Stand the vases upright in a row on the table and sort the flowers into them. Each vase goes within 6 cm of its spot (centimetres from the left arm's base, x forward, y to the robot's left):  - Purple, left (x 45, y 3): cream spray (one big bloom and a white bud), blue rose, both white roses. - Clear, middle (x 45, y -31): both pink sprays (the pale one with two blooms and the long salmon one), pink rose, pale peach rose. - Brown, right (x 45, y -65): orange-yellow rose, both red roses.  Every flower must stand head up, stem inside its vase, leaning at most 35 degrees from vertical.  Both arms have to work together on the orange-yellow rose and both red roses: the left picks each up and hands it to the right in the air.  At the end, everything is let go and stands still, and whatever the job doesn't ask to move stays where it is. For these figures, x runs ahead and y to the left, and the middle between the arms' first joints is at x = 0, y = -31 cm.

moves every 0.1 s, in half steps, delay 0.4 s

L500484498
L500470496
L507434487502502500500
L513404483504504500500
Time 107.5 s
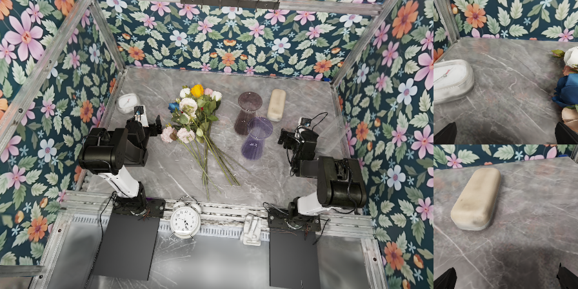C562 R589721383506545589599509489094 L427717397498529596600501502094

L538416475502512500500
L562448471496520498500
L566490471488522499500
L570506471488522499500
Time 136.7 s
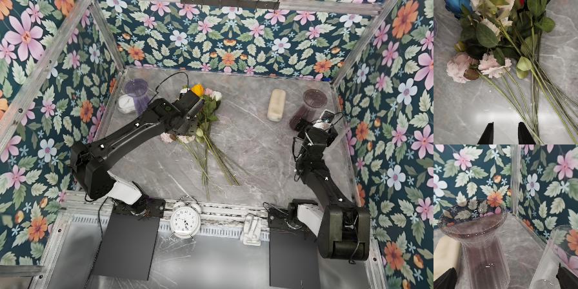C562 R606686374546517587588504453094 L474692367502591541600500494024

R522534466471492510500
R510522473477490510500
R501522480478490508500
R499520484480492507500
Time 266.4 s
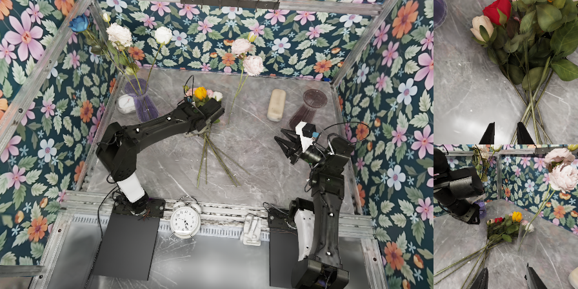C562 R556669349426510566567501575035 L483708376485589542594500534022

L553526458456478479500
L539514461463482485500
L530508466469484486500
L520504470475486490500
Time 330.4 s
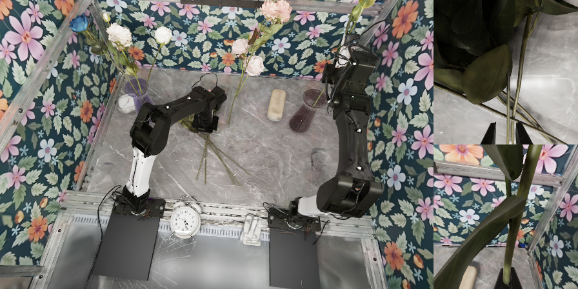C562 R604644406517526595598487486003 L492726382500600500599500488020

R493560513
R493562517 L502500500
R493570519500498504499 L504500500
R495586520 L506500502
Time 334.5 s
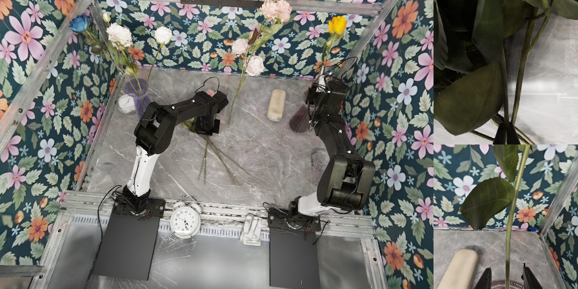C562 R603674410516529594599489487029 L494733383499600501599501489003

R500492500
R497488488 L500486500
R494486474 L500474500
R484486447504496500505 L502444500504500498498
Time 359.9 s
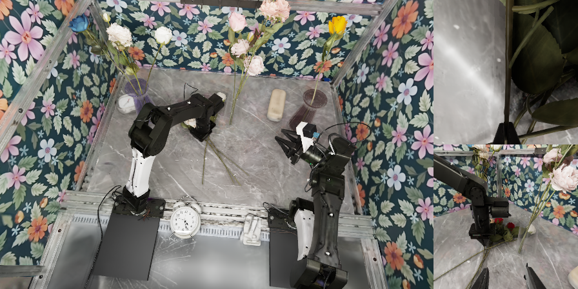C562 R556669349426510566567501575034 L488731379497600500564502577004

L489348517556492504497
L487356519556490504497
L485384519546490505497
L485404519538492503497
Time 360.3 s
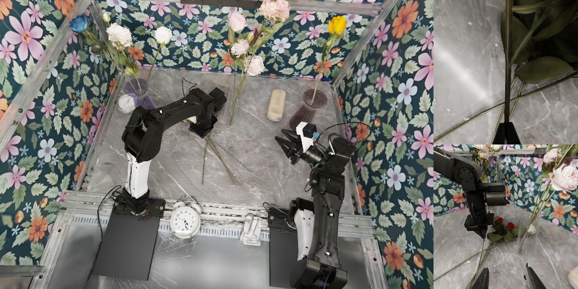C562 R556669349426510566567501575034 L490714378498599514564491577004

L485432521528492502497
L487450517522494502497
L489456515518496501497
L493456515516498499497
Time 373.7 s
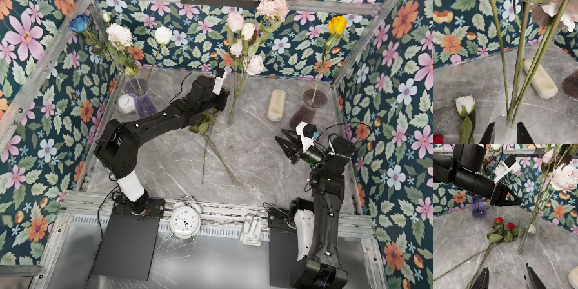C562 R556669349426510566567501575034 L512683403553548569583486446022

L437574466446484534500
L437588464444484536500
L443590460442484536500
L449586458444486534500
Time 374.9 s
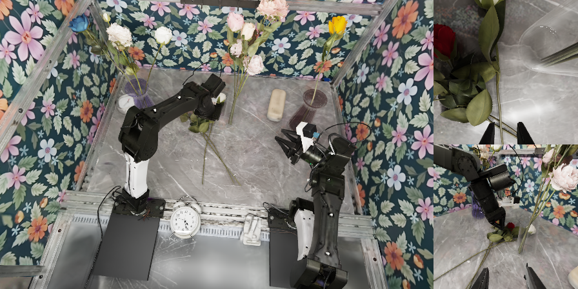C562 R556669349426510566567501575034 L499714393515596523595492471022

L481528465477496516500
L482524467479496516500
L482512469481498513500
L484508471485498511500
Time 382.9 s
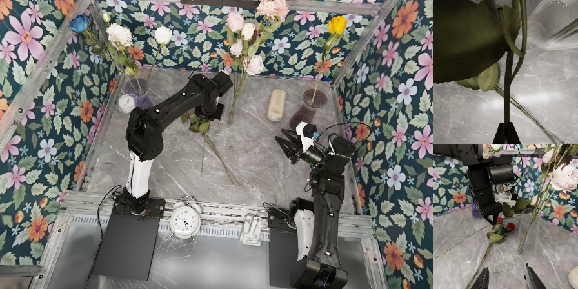C562 R556669349426510566567501575034 L497703387502598520597503476004

L504468506510498493497
L504486506
L502502502
L502506502
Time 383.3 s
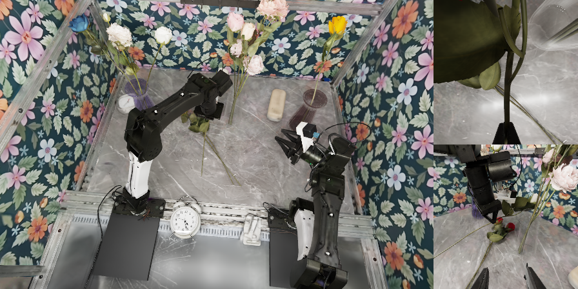C562 R556669349426510566567501575034 L496699387504597523597501477004

L502506502
L502506502
L502506502
L500506500
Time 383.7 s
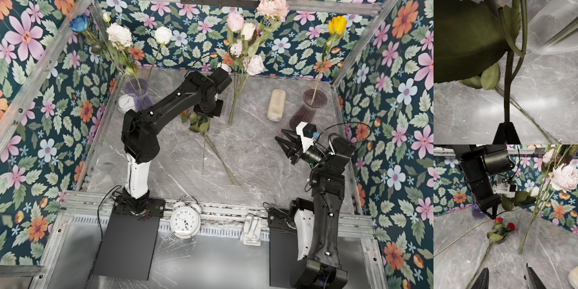C562 R556669349426510566567501575034 L497697387506596526597500478004

L500506500
L500506500
L500506498
L500506498
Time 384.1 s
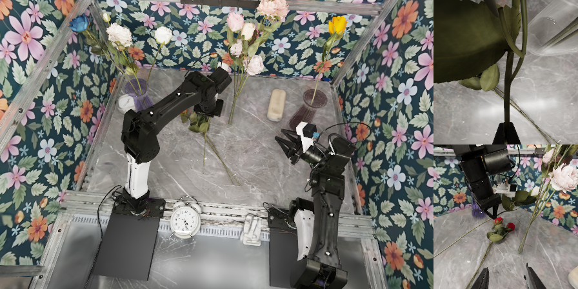C562 R556669349426510566567501575034 L497697387506596526597500478004

L500506498
L500506500
L500506500
L500506500
L500506500
L500506500
L489498489502500502497
L478490479506500502497
L459474463512498501497
L449440454522498496497
L445420456530496494497
L434408449536494493497
L422410441538494495497
L411406434540492497497
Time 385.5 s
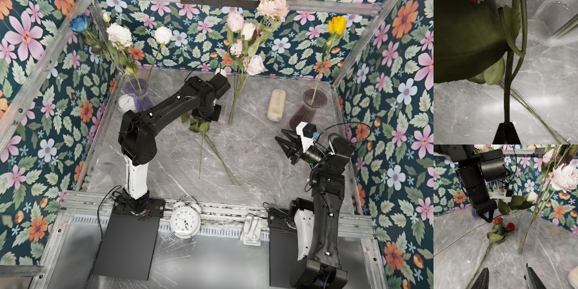C562 R556669349426510566567501575034 L492699382502597526597504477004

L407398439544490497497
L408390444548490499497
L404392449546488503497
L405390459546486505497
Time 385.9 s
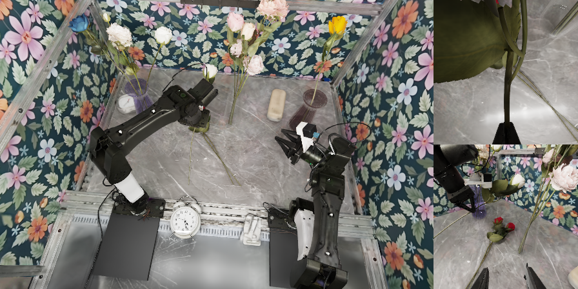C562 R556669349426510566567501575034 L481686371505591542597505478004

L403388467547486507497
L407380483549484509497
L411364494551484506497
L417350514554486504497
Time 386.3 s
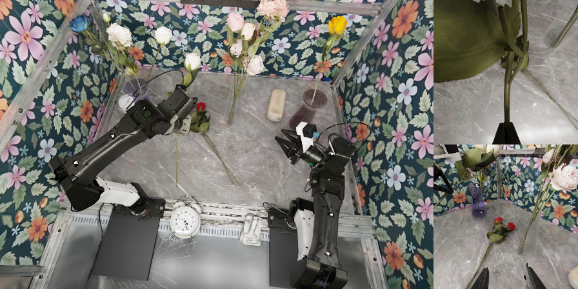C562 R556669349426510566567501575034 L467666360506576565598507482004

L422350524555488506497
L427354543553488506497
L434350559553490506497
L439352575552494504497
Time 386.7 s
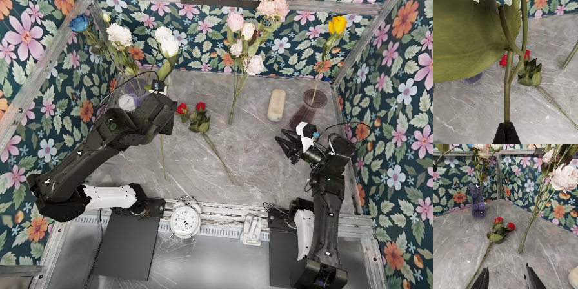C562 R556669349426510566567501575034 L458650359503561579599510488004

L450354582552500502497
L454360592550506500497
L459362595550512500497
L466382589544516501497
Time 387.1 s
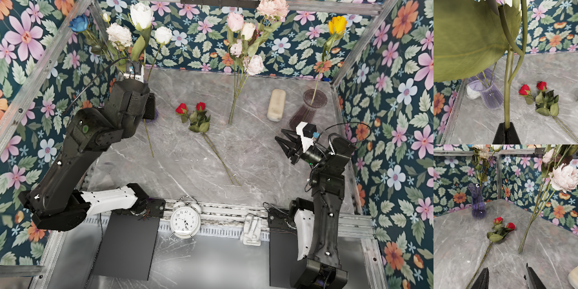C562 R556669349426510566567501575034 L442630368491539591599515503004

L473396576540520503497
L477402564538520503497
L488404535538520501497
L487414539536518501497
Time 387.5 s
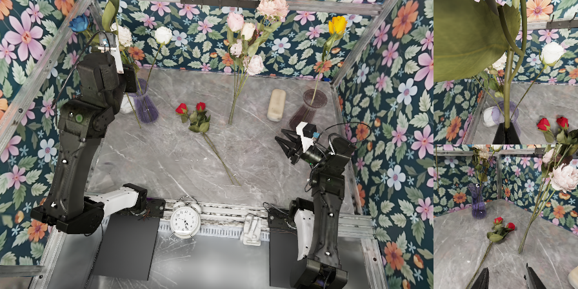C562 R556669349426510566567501575034 L430619384485527595598515511004

L482428549534516502497
L476436556530512502497
L488450557528510504497
L501452546526512504497
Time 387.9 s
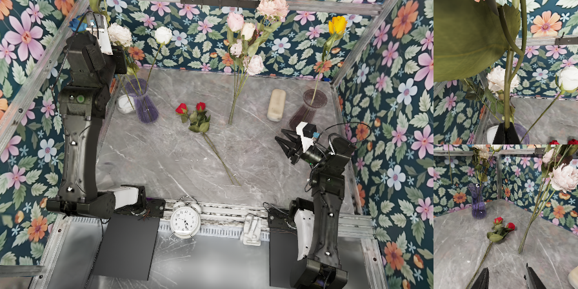C562 R556669349426510566567501575034 L425615391488520597599514509004

L505450536526510504497
L502458530522508504497
L500466528518506505497
L500468522518506505497
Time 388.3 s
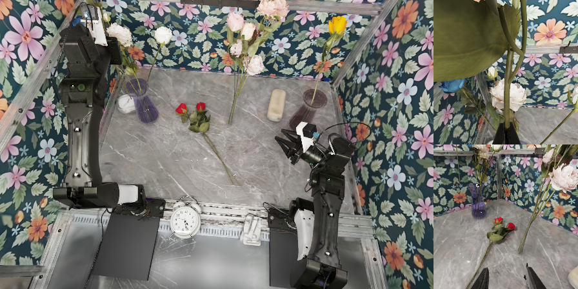C562 R556669349426510566567501575034 L421615401490517598599513508004

L499468516516504505497
L499468514516504503497
L499470514516504503497
L499470516516504503497
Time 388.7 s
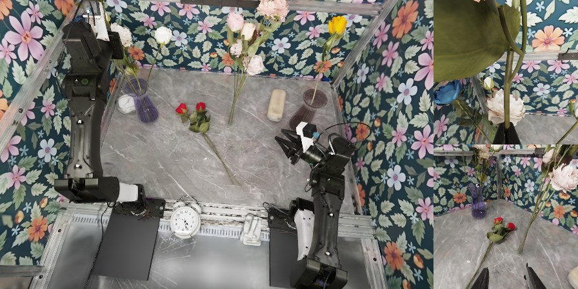C562 R556669349426510566567501575034 L421615406491514599599512507004

L499472514516504503497
L499470510514504503497
L498468504514504503497
L500466500514504503497
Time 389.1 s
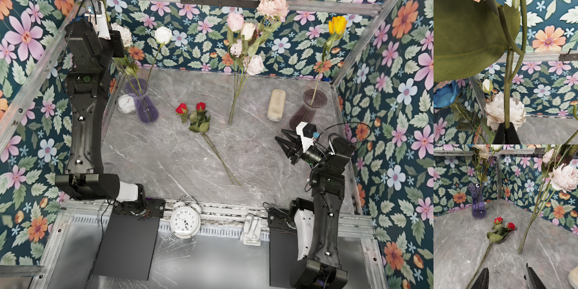C562 R556669349426510566567501575034 L421616409491513599599513507004

L500464498516504503497
L500462498516504503497
L500464498516504503497
L500466498514504503497
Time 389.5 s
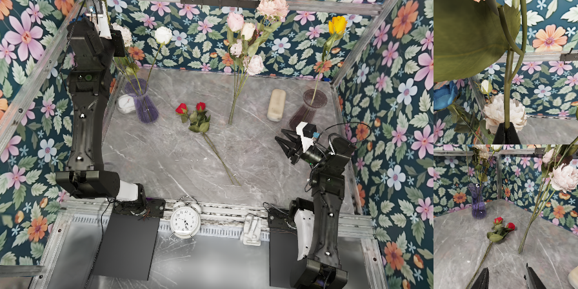C562 R556669349426510566567501575034 L421617410491514599599513507004

L502476498510502503497
L502484496506502502497
L502492496
L500496496
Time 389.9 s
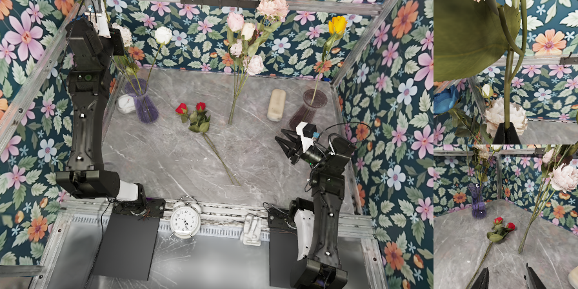C562 R556669349426510566567501575034 L421614410492509599599513507004

L500498496
L500500496
L500500496
L500500496
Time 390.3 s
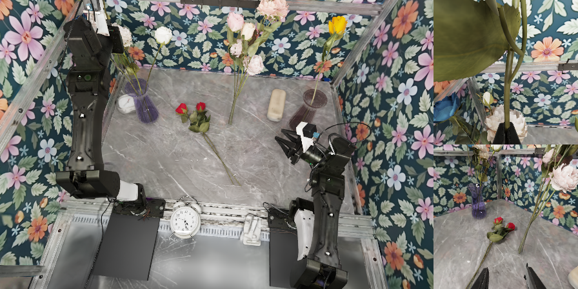C562 R556669349426510566567501575034 L421612410493506600599513506004

hold
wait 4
L498504500
L498504500
L500504500
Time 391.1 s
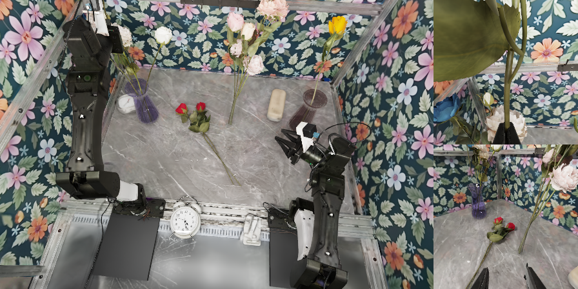C562 R556669349426510566567501575034 L421612410493506600599513506004

L500504500
hold
L500514504
L498524506
L499548510
L499560512
L501540508508500501497
L502532506512500503497
L506526504516500505497
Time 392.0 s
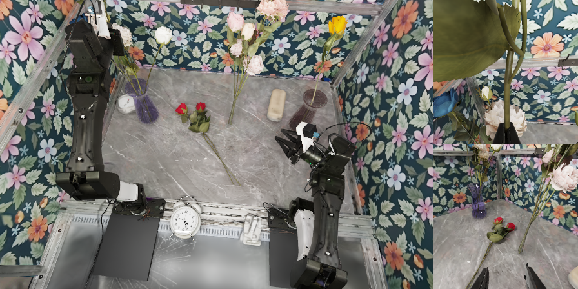C562 R556669349426510566567501575034 L421620411493511599599513505004

L508534499516500505497
L510540503517500507497
L514546505515500509497
L519552507515500509497
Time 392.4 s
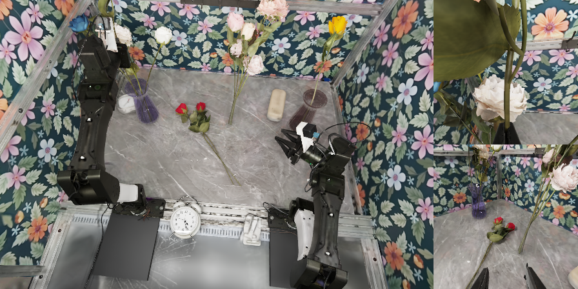C562 R556669349426510566567501575034 L421632411493513599599513505004

L516522505515500509497
L512518503517500509497
L512520503519498509497
L514544505517498509497
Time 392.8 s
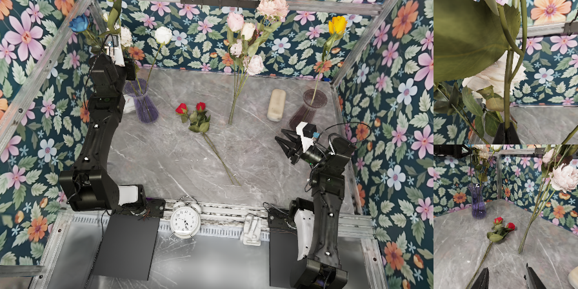C562 R556669349426510566567501575034 L422646411493514599599516505004

L514530505513500507497
L511526507515500507497
L509534511515500509497
L511554511511500509497
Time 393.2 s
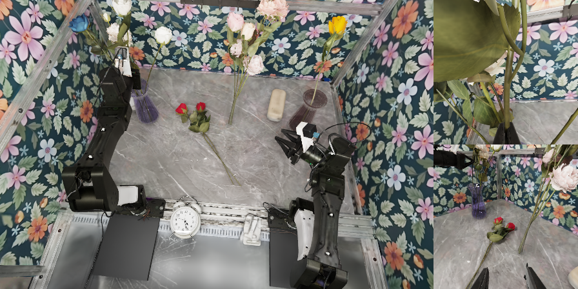C562 R556669349426510566567501575034 L424657411493513599598520504004

L509564513509500507497
L505554512510500505497
L503528510512498503497
L501510508514500503497
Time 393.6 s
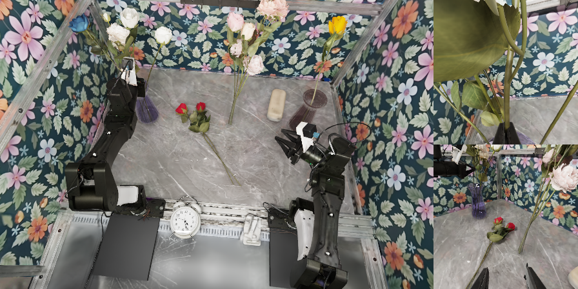C562 R556669349426510566567501575034 L425666411493511599597523505004

L500496506512500501497
L502496506508500501497
L505496508506500502528
L505498508504500502528
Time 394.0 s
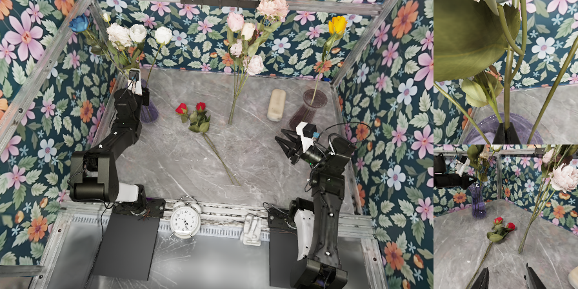C562 R556669349426510566567501575034 L425675411493509599597525505004

L503500508504500500519
L503504508
L502504506
hold
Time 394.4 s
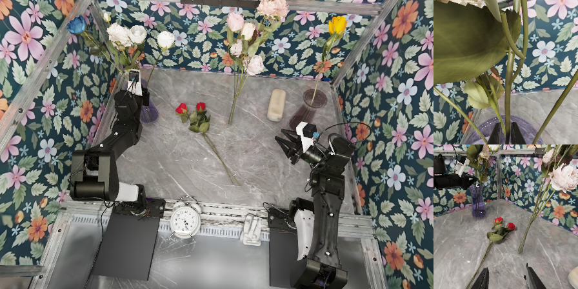C562 R556669349426510566567501575034 L425674411493506600597525506030

L503498486
L506496470
L518502443494498498491
L529496426490496497491
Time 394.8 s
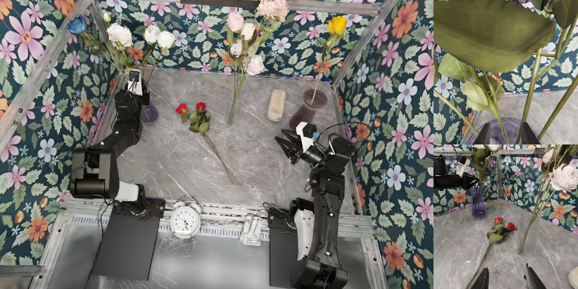C562 R556669349426510566567501575034 L425674412492506600597525506030

L529500432488496495495
L534526441477492492500
L538556449465486488500
L546570449457486487500
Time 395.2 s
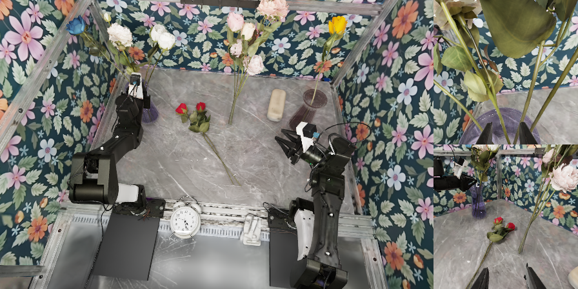C562 R556669349426510566567501575034 L428674405493506600597525505022

L544570445457482487500
L538562443457478487500
L538550445461476487500
L536540445463474487500
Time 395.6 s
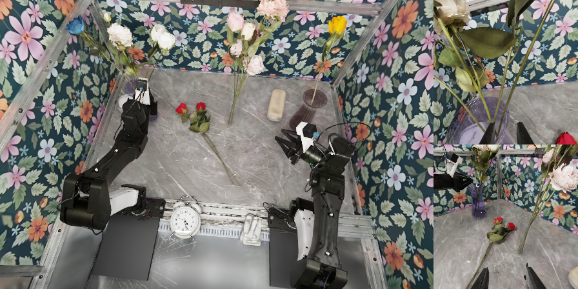C562 R556669349426510566567501575034 L438675397494514599598522503022

L534542443463472487500
L532548444461472489500
L532554442459472491500
L530554440459472491500
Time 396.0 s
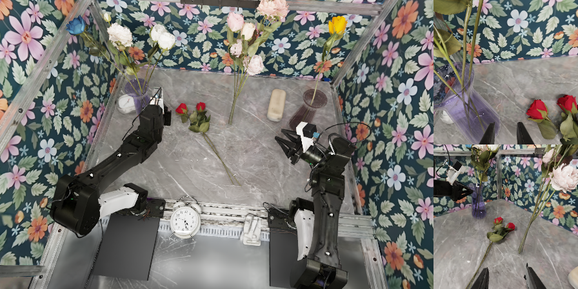C562 R556669349426510566567501575034 L450683389491532594599517503022

L530550438459474491500
L528550438459474493500
L527548434459474493500
L527548434462474495500
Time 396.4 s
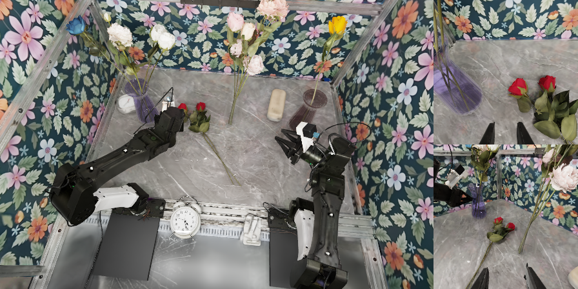C562 R556669349426510566567501575034 L461689382489549587599510507022

L527546432462474497500
L529548432460476495500
L529546432460478495500
L531546428458480495500
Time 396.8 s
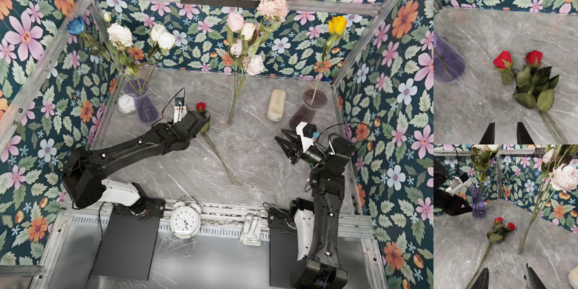C562 R556669349426510566567501575034 L472695375487564576599505512022

L533546425458480495500
L535544427456480495500
L533544427456480497500
L533544425456482497500
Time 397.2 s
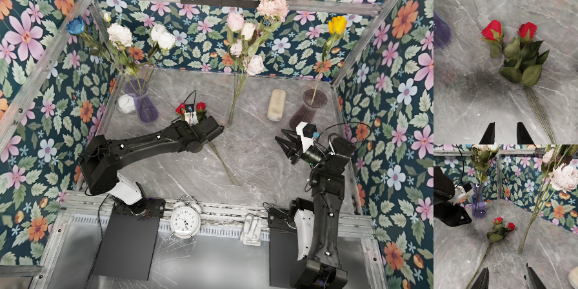C562 R556669349426510566567501575034 L482701367487576564598501519022

L533542423456482499500
L533542423456482499500
L535540425454482499500
L531540426454484501500
